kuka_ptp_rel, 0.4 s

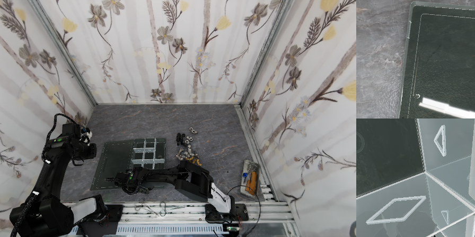R joints 78 122 91 -56 24 -3, 150 88 37, 41 -5 -91, 90 -16 41, 15. L joints 16 67 59 -64 3 5, 238 365 162, 32 5 -95, 16 -99 0, 20. Camera -130 -74 887, 64 0 -77, -1 -100 0

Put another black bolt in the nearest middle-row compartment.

R: PTP_REL {A1 -0.01, A2 -0.09, A3 -0.12, A4 -0.02, A5 -0.05, A6 -0.02}
R: GRIP(0.0)
L: GRIP(19.9)
